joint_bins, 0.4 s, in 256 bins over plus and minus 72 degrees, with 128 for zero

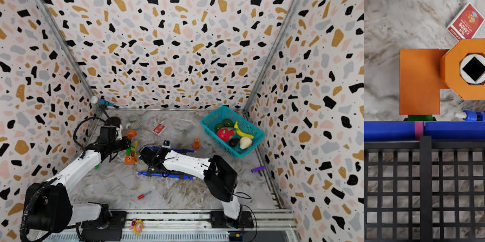R joints 62 112 87 -56 25 65, 250 16 99, 44 -7 -89, -10 -99 2, 8. L joints -7 77 49 -21 9 -24, 356 238 141, 63 -23 -74, 11 -92 38, 16. Camera -114 -55 889, 64 -1 -76, 0 -100 1

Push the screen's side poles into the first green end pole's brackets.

128 128 128 128 128 129 0 114 131 133 118 116 135 0
